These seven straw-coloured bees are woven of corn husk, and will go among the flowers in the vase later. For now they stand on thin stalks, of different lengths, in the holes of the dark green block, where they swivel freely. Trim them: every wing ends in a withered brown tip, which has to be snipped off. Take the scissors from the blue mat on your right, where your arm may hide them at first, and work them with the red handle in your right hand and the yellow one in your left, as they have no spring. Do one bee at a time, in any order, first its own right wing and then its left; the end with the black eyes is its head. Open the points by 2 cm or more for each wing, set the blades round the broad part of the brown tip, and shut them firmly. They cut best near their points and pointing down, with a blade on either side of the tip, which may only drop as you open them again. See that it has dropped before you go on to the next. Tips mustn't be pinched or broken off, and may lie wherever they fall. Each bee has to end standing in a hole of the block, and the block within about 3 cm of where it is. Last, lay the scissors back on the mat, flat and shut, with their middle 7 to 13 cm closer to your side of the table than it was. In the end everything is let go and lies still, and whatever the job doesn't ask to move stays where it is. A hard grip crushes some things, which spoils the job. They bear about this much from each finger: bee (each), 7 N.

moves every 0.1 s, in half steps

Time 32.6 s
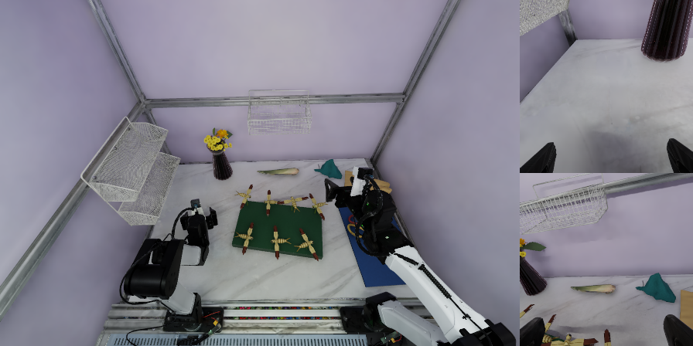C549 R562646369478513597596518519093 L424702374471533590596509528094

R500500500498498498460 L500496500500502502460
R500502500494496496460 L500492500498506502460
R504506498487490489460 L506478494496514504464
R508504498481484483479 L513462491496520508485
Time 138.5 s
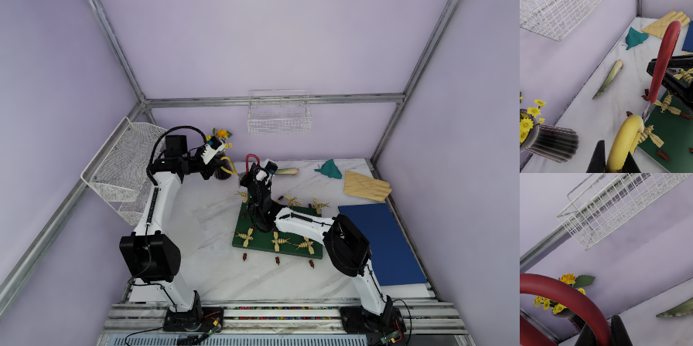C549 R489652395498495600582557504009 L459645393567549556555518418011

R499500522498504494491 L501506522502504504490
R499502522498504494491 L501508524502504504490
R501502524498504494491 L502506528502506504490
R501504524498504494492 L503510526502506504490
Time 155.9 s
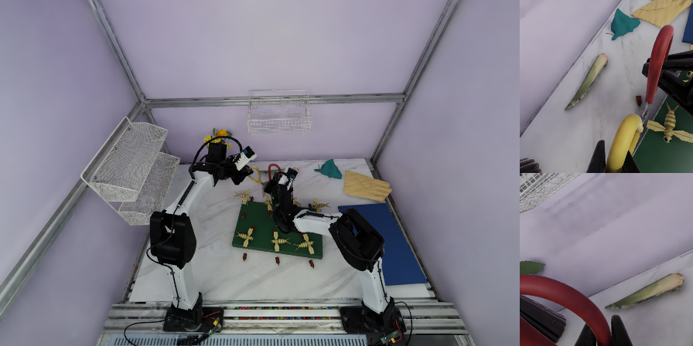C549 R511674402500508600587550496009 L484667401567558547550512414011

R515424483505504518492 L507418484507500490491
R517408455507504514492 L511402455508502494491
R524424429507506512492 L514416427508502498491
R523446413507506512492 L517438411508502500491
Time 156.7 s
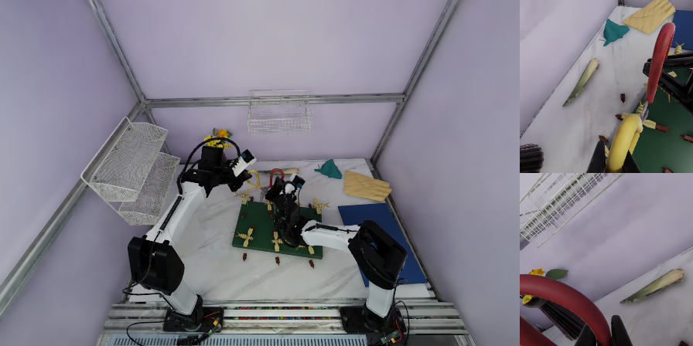C549 R512664385499503600581559499009 L484656383565557550550517415011

R522488459504508504492 L518484461504502498491
R524484465504508506492 L516480465506502498491
R522482471504508506492 L516478473506502498491
R521486477502508504492 L515484477
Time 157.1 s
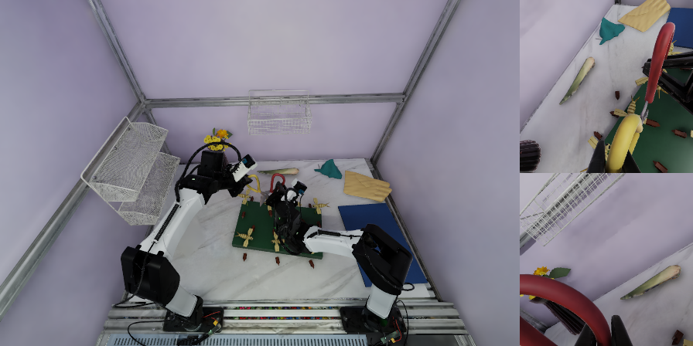C549 R512664380499502600580560500009 L484655378564557551550519415011

R521488485502508502492 L515486485
R521490485502508502492 L515488487
R521490483502508502492 L515488485
R521490479502508502492 L515488481
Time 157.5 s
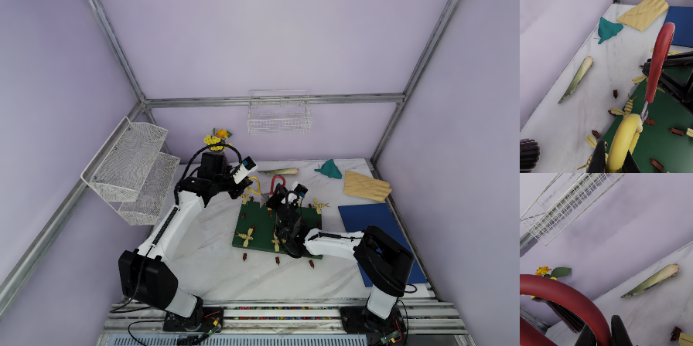C549 R513664377499501600580561500009 L484655375564558551550519415011

R521488481502508502492 L513486483
R521486487502508502492 L515484489
R520486493502508502492 L514486495
R520488497500508500492 L514488497
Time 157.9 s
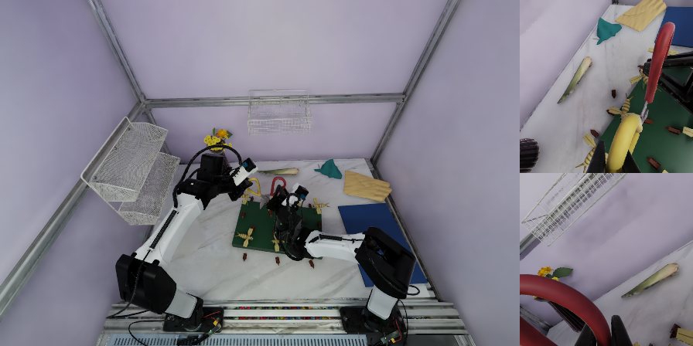C549 R513663376499500600579561501009 L485654374564557551549520415011

R518490497500508500492 L514490497
R518490497500506500492 L514490497
R518490497500506500492 L510490499
R516492497500506500492 L508490500
R512494499 L506494502
R510498501 L504496504
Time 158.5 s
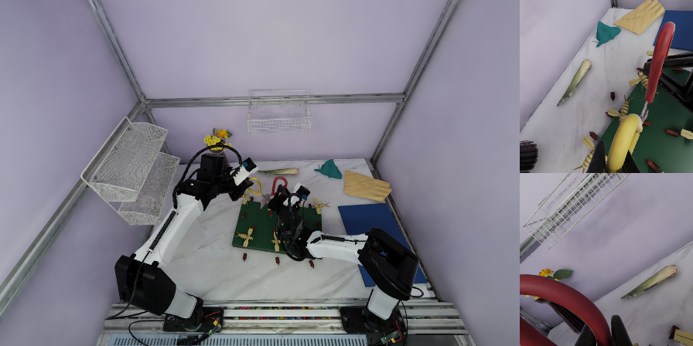C549 R514662375500500600579562500009 L485653373565556551549520415011

R508500502 L504498504
R508500502 L502498504
R506502502 L502500504
R506502502
R504502502
R504502502
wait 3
R502508500 L504508502
R506514498 L506512500
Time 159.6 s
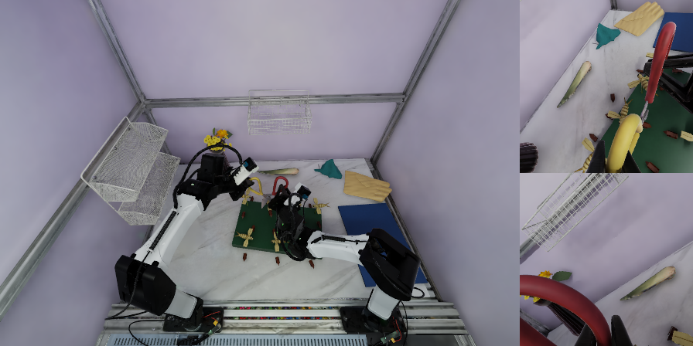C549 R515662375501500600579562499009 L486653373566556551549520415011

R510532497 L512530499
R514546495 L516546497500500502491
R510556497 L512554499
R504556500 L504554500
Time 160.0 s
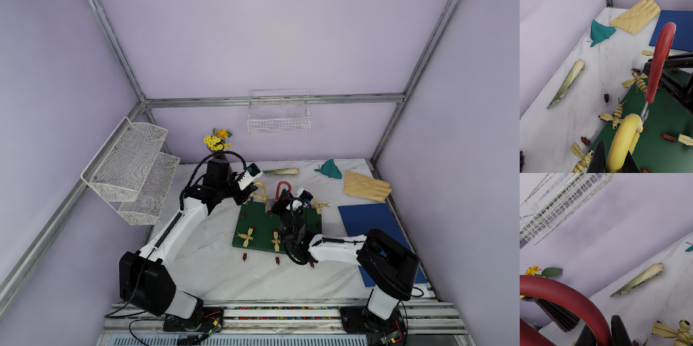C549 R518669374503502600580559497009 L489660373567556549548517414011

R494544504504496502492 L500540502504498508491
R490530503506496498492 L500526502505498512491
R486512503506496496492 L498508502505498514491
R484506503504496492492 L498504502503498516491
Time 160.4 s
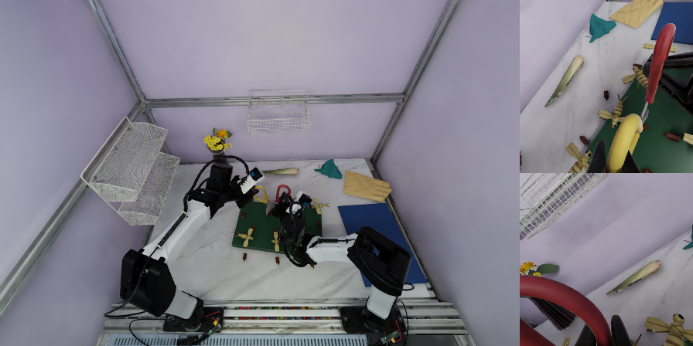C549 R518672374503501600582558497009 L490664373565557550548520415011

R482500503503496486492 L504500500503498522491
R480496505501496478492 L508494500502500530491
R464490500503490480492 L516504495498504528491
R448482495505484484492 L521512487497508524491
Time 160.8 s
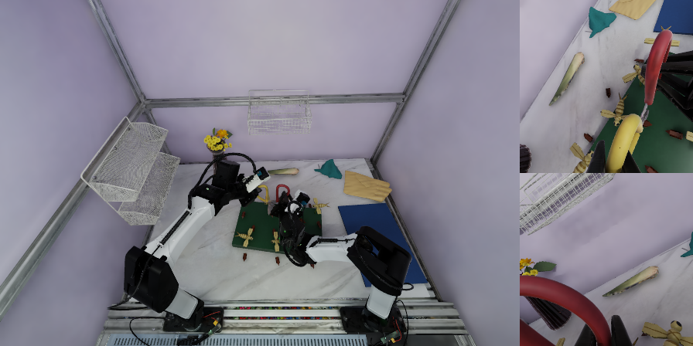C549 R518671374503500600586551497009 L493663373560562551546525415011

R435478488507478490492 L523522479493512518491
R421472483508472498492 L530530472491514514491
R423474486508472498492 L526530473489514511491
R423476486508470498492 L522534473489514511491
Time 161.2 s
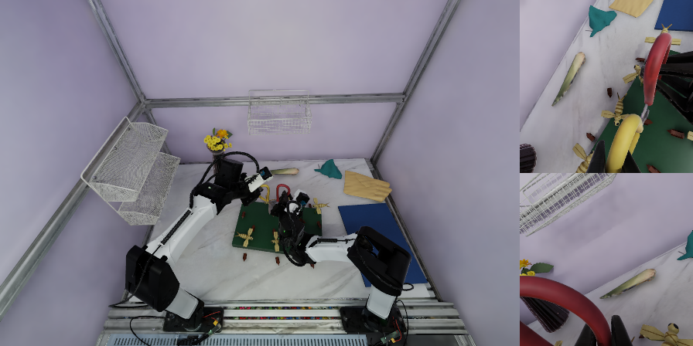C549 R518671374505500600587550495009 L494662373558563551545528415011

R421476485508468496492 L521536475487514511491
R421478485508468496492 L521538475487514509491
R446492493504478500492 L501528486492506506491
R470508500502486502492 L480520497494500500491
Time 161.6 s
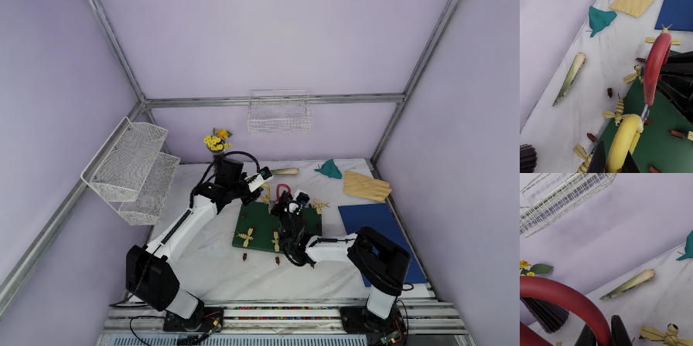C549 R518671374506500600587550495009 L494662373558563551545528415011

R484514505500492504492 L472516500496496498491
R490516503501490518492 L468516498497498484491
R496516504502490534492 L462514496497498474491
R492498504502490530492 L468492496497500480491
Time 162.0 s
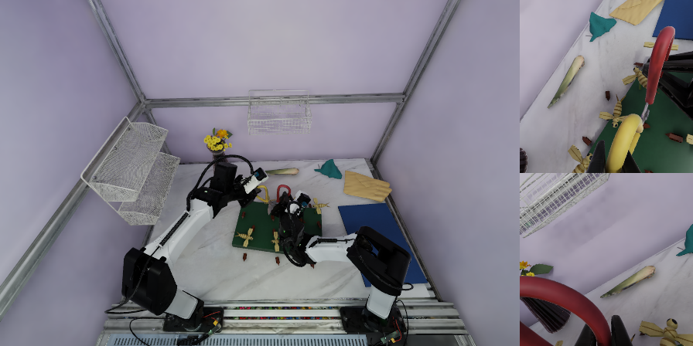C549 R519672374506501600584555494009 L492664373564558551547522415011

R488474501503490522492 L478468497499500490491
R475452489503488512492 L477446483500498502491
R461434476506486506492 L470430468500496508491
R456452469506486504492 L462446458501496510491
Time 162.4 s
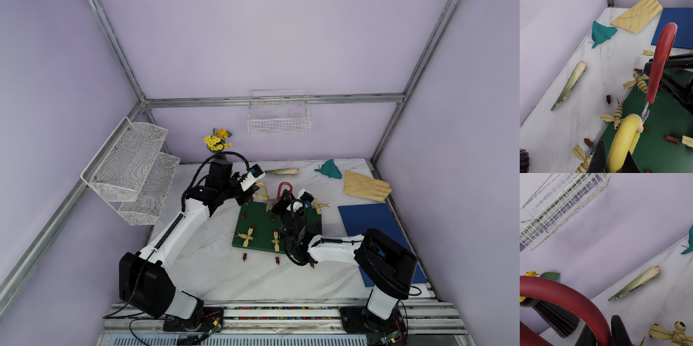C549 R519666373506500600579561495009 L490657372565555552548522415011

R450476467504486502492 L458472456499496512491
R452502471500488498492 L462500460497496512491
R457512478500488496492 L468512468495498510491
R461514482500488496492 L470514472496498508491
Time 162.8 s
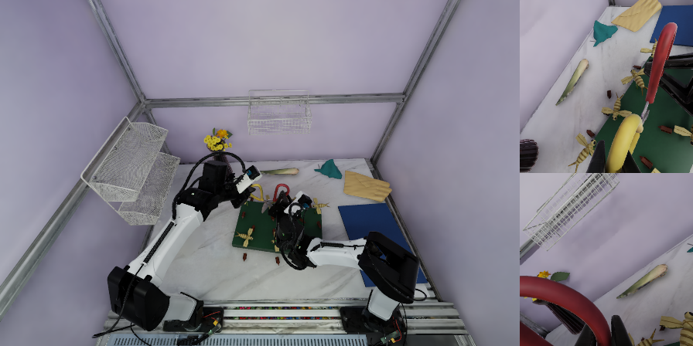C549 R515664369505499600578562497009 L487654367563556553548525416011

R461514484500488496492 L471514476496498508491
R461516486500488496492 L473516476495498510491
R461518486500488496492 L471516476495498510491
R461518486502488496492 L471518478497498510491
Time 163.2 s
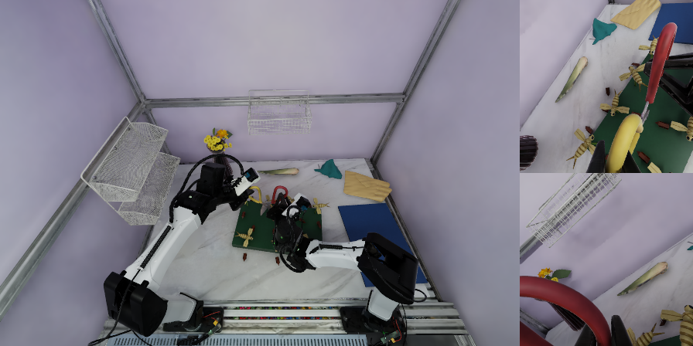C549 R514664367504499600578562497009 L486655365563557553548525416011

R463516490502488496492 L475516481497498510491
R468514492502490496492 L477514485497498510491
R472514496500490496492 L481512489496498508491
R472514496500490496492 L483512489496498508491
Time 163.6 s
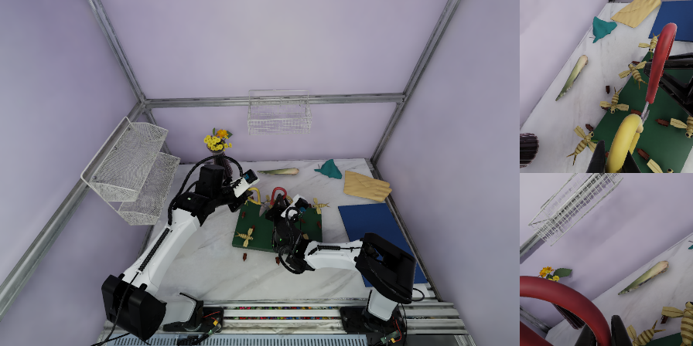C549 R513664366504498600579562498009 L485655364562557553548525416011

R472512496500490496492 L483512489496498508491
R472512496500490496492 L480512491496498508491
R476512499500490496492 L482512491496498506491
R480508499500490496492 L486508493496498504491
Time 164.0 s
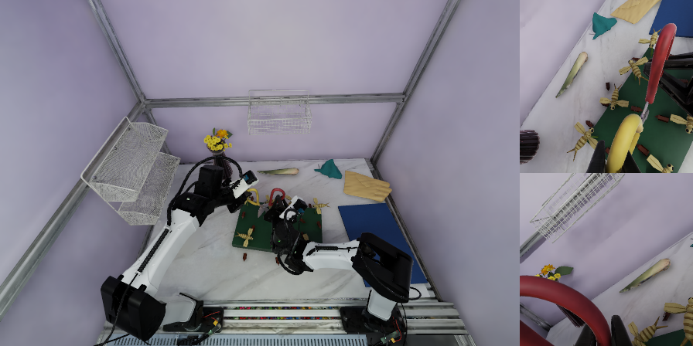C549 R511665365503498600578562499009 L483656363561559553548526416011

R486506501500492496492 L490506493
R492504502500494496492 L496504496
R494502502 L498504496
hold
